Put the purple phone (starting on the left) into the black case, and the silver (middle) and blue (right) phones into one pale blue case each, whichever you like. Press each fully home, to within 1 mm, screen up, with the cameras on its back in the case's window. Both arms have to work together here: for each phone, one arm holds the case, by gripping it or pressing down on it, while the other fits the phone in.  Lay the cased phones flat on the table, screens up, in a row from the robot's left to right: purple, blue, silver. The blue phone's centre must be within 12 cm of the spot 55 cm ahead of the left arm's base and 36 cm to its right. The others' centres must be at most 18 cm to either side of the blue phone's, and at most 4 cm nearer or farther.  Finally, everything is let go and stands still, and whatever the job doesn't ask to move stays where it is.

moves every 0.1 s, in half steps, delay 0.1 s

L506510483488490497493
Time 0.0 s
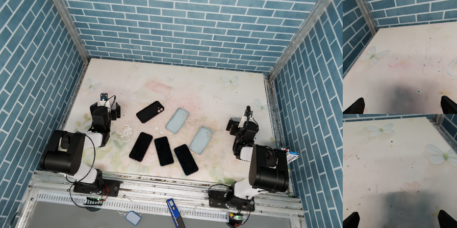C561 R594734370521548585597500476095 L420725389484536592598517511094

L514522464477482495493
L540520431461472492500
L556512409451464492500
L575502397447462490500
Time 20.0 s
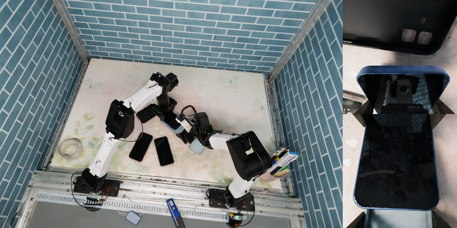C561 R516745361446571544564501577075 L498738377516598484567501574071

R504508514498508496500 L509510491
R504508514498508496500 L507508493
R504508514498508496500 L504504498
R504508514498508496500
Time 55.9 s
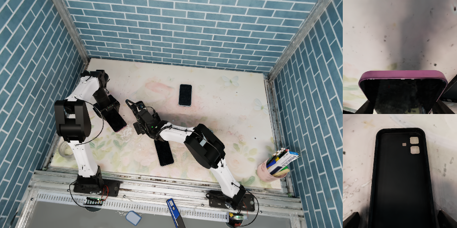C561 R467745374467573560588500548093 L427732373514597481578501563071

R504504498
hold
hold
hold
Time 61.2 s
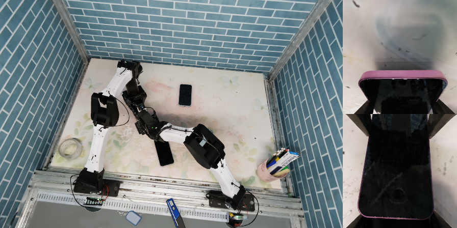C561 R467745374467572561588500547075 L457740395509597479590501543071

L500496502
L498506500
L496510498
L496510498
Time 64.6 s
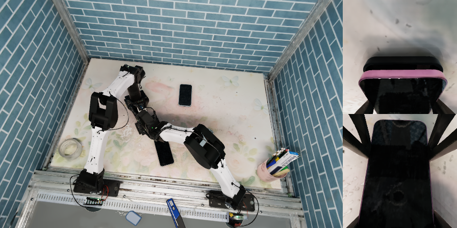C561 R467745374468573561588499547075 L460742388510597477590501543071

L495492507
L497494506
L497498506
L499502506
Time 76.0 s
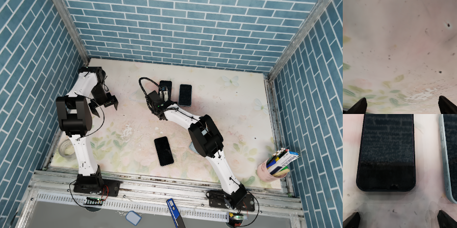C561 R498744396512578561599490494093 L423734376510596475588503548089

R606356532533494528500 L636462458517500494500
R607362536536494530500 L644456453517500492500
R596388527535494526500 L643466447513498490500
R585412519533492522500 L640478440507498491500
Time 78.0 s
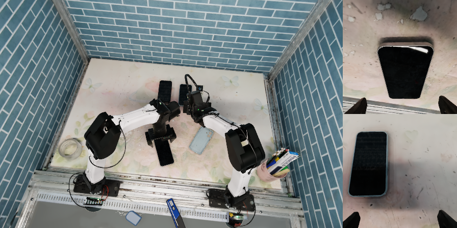C561 R537731391508573568599499490093 L492735336505597475596501526089

L509498505
L507498505
hold
hold
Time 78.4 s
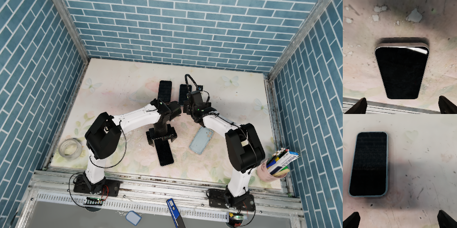C561 R537731391508573568599499490093 L493735337505597477596501526089

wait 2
L498516498
L496534498
L496548496
L496556496
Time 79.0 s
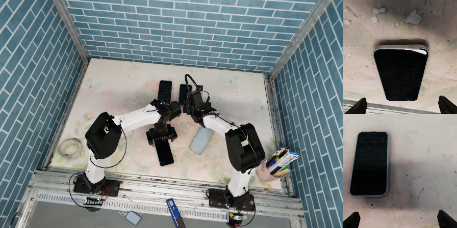C561 R537731391507573568599500490093 L493736337505597477596501527089

L500550500
L502542502
L502534502
L500532500
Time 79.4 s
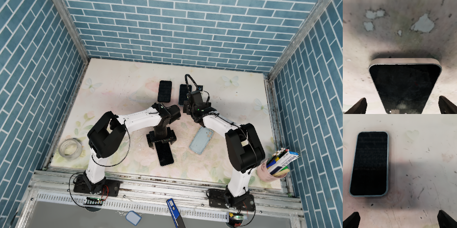C561 R537731391507573568599500490093 L492743336505597477596502527089

L500524500
L498518498
L498512498
L496510496
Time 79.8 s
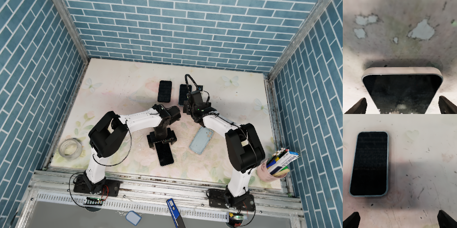C561 R537731391507573568599500490093 L493745337505597477596501527089

L493510495
L493510495
L496506496
hold
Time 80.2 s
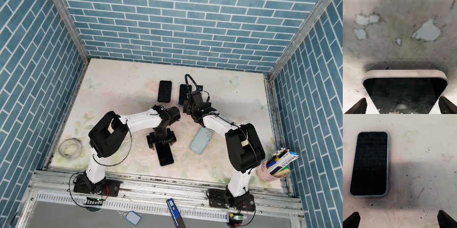C561 R537731391507573568599500490093 L492746336505597477596501527089

hold
hold
hold
hold
L498500498500498500473
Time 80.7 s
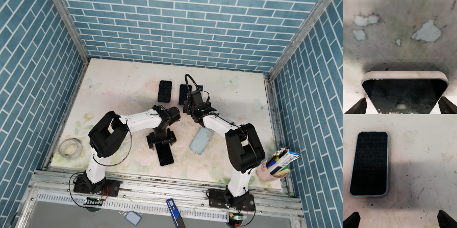C561 R537731391507573568599500490093 L492746336505597477596501527089

L498500500500498500473
L500498500500498500485
L500498500500500500491
L500498500500500500491
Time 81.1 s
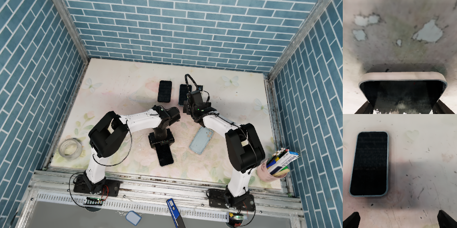C561 R537731391507573568599500490093 L492746336505597477596501527071

L500498500500500500491
L491476493496500504490
L482454486493500509490
L480422486493500509490
L485392490494500505490
R507500477500512498500 L473386511500482500490
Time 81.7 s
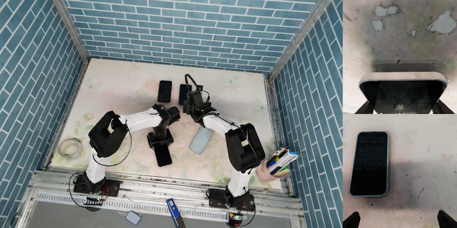C561 R537731391507573568600500490093 L490743335501597474596506527071

R515500454500522496500 L455392529502466498490
R524494407497532494500 L427432551502448498490
R527486362497540490500 L411468569502436496490
R526474338501544492500 L423496565503444494490
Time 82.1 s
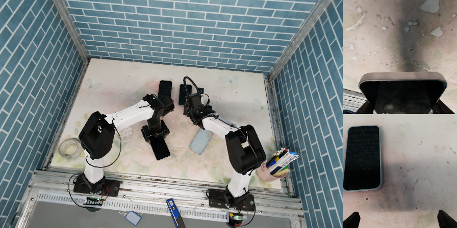C561 R538732384514574566598497482093 L484731341506597477590505543071

R528470336505548491500 L440508559507458491490
R534486337507550493500 L471502542509478491490
R540502338507550493500 L485494528507490491490
R541520344509548493500 L498486514505496491490
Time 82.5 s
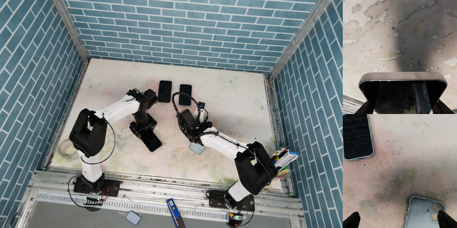C561 R536726361525572565594498467093 L472734349510597478578506562071

R541526350509546493500 L501482508505500493490
R530530378507538493500 L501482506505500493490
R523528403504528496500 L503482506505500493490
R517522436502520496500 L503482506503500494490
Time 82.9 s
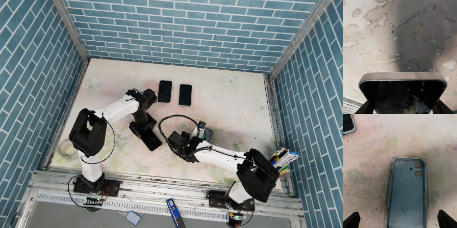C561 R535729341533572562588500453093 L472734349510597479578505562071

R515524454497512494500 L503482506503500494490
R521520469497508492500 L503484506503500494490
R524514477499506490500 L502486504
R524512481497504490500 L504492502
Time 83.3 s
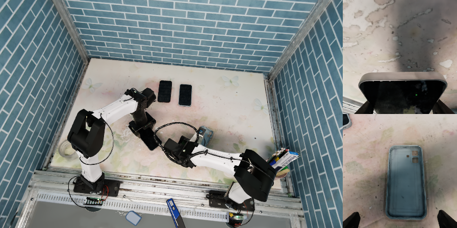C561 R533731336533572561585504448093 L471733350512597481578503563071

R524512481497502488500 L504496502
R524512483496500486500
R524512483496500486500
R524512483496500486500
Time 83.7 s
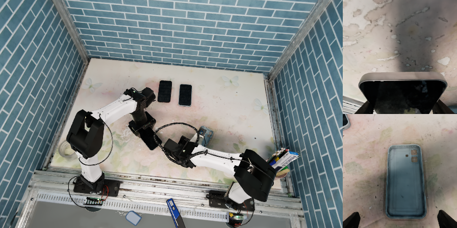C561 R533731335534572560585505447093 L472732350513597481578502563071

R519508490497500488500
R512502497499500492500
R506498501
R502496502
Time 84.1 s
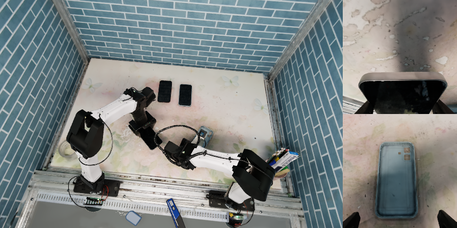C561 R536733333537572558585499447093 L472732350514597481578501563071

R502496502
hold
hold
hold
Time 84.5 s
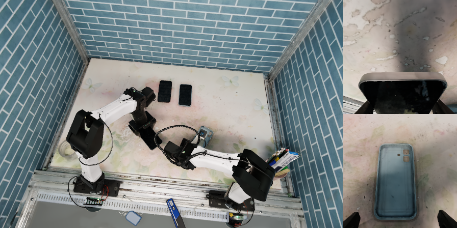C561 R536732334538571559585499447093 L472732350514597481578501563071

R499520512500502502500
R501540522500504502500
R499554522
R496556519
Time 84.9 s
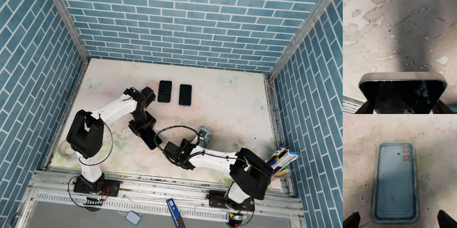C561 R537736334539571558584497447093 L472732350514597481578501563071

R491546513505500506500
R487540514505500507500
R489532513505500507500
R489526513505500507500
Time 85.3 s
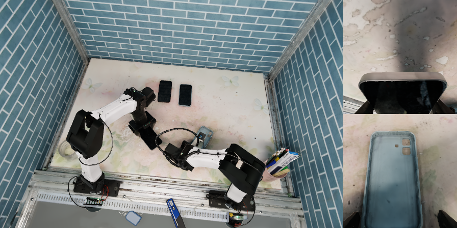C561 R537744335540571558584496446093 L472732350513597481578501563071

R491514511503500506500
R491508509
R493506507
R495506507
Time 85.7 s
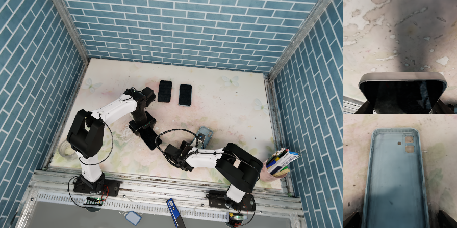C561 R537745336539570559584499446093 L472732350513597481578502563071

R494506505
R494506505
R494506505
R496506502
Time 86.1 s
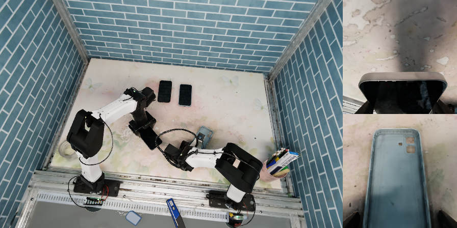C561 R536745336539570560584499446093 L472732350513597481578502563071

R496506500
R496506498
R498506496
R498506496
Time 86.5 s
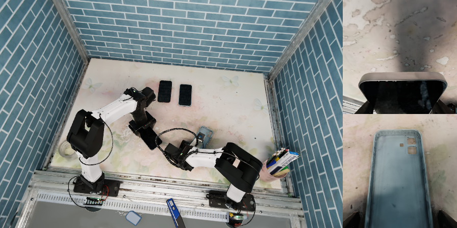C561 R536745337539570560584500446093 L472732350513597481578502563071

R498504496
R498504496
R498504496
R498504496
R500504496
R500504496
R500504496498500500469
R500504496498500500469
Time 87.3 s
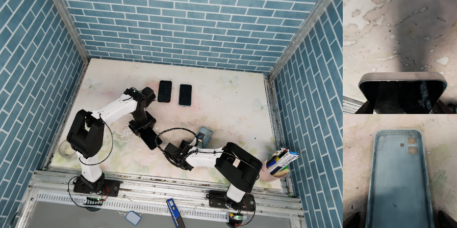C561 R536745337538571560584501446087 L472732350513597481578502563071

R506504495498500498483
R506504495498500498489
R506504495498500498489
R506502495498500498489
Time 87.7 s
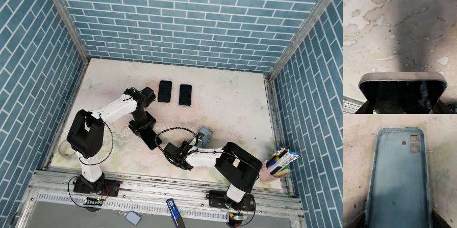C561 R535745337538571560584501446075 L472732350513597481578502563071

R513482490497500494490
R520462486495500493490
R520428486495500494490
R517396490
R479392525520488514490
R446400556535476528490
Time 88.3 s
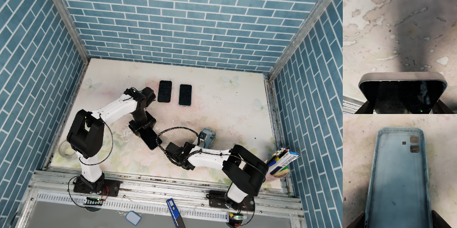C561 R538740333539575554585495447075 L472732350513597481578502563071

R446430558537458524490
R454448556534444518490
R460452553533436510490
R454444560533430508490
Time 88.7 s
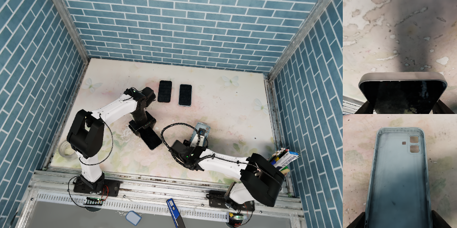C561 R534736336520574564594503466075 L472732350513597481578502563071

R447436562535428506490
R445434563537426506490
R444436559537424506490
R444436557535424506490
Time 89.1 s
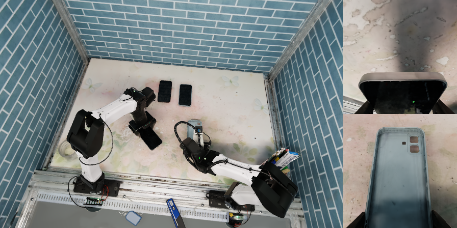C561 R532737340498573568600503501075 L472732350513597481578502563071

R444436555535424506490
R442436553535422508490
R442438553535422508490
R442442553533422508490
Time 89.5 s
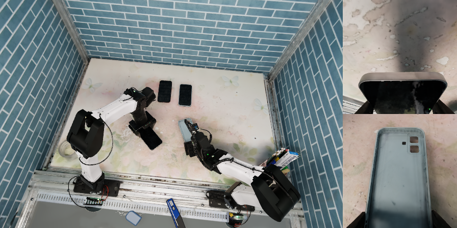C561 R528738344474573563593502536075 L472732350513597481578502563071

R432442570535440510490
R420432590540460514490
R426440589540478516490
R446456577538490518490
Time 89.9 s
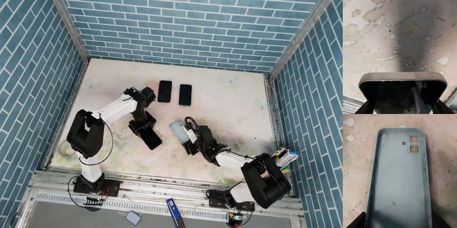C561 R523743348459575552580503560075 L472732350513597481578502563071

R468472556530498513490
R479482545521502510490
R487488530513504505507
R494498519504504500500
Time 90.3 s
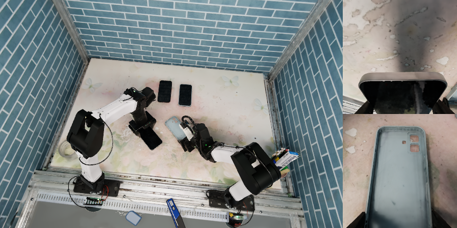C561 R519745352455571554577501564075 L472732350513597481578502563071

R499504512500506496500
R505510507495506494500
R507510505495508494500
R508510503495508494500
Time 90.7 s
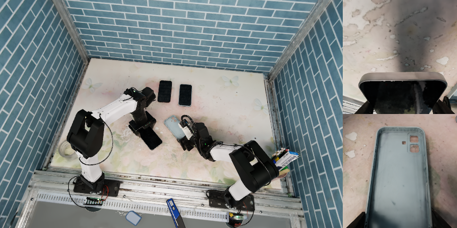C561 R518745353454570554577501564075 L472732350513597481578502563071

R508510501495508494500
R510510501497508494500
R510510501497508494500
R510510501497508494500
R510510501495508494500
R510510501497508494500
R510510501497508494500
R510510501497508494500
R510510501497508494500
R510510501497508494500
R510510501497508494500
R510510501497508494500 L511502511
R510510501497508494500 L523504524
R510510501497508494500 L550510549
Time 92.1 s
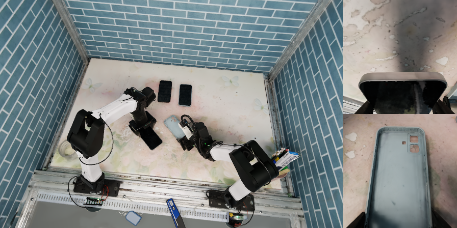C561 R518745354454570554577501564075 L473732351513597481578502563071

R510510501497508494500 L570512564
R510510501497508494500 L581514575
R510510501497508494500 L587514571
R510510501497508494500 L584514565496502502490
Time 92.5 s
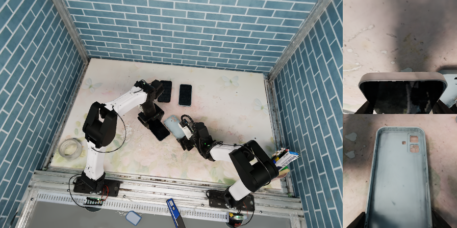C561 R518745354454570554577501564075 L483735364514597483578500563071

R510510501497508494500 L581512561
R510510501495508494500 L569516536494502505490
R510510501497508494500 L558522512493500505490
R510510501497508494500 L537522474491500507490
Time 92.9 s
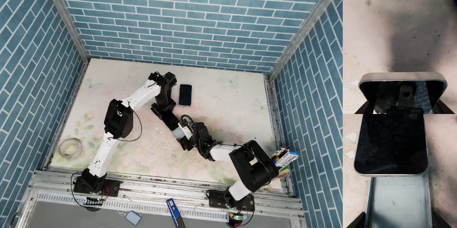C561 R518745354454570554577501564075 L497738378516598485579497562071

R510510501495508494500 L530520460493500505490
R510510501497508494500 L522512459494500505490
R510510501497508494500 L518508468
R510510501497508494500 L516496482
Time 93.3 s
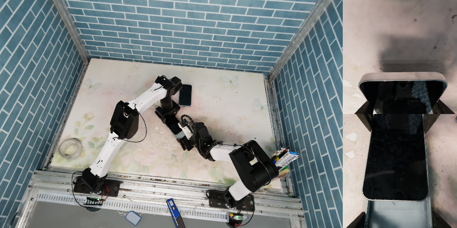C561 R518745354454570554577501564075 L501743374512597480579503561071

R510510501497508494500 L511492491
R510510501497508494500 L507492493
R510510501497508494500 L507490493
R510510501497508494500 L507490493
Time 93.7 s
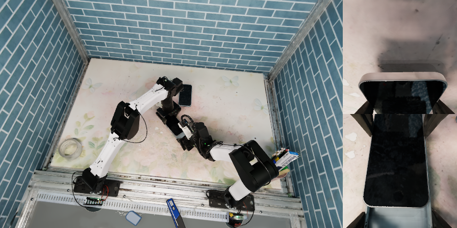C561 R518745354454570554577501564075 L502743373512597480579503561071

R510510501497508494500 L507490493
R510510501497508494500 L505490493
R510510501497508494500 L505490493
R510510501497508494500 L505490493
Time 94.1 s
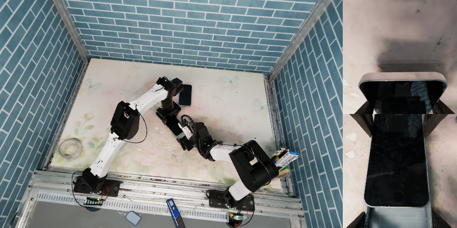C561 R518745354454570554577501564075 L502743373512597480578503562071

R510510501497508494500 L507490495
R510510501495508494500 L508492497
R510510501497508494500 L502492502
R510510501497508494500 L497492506
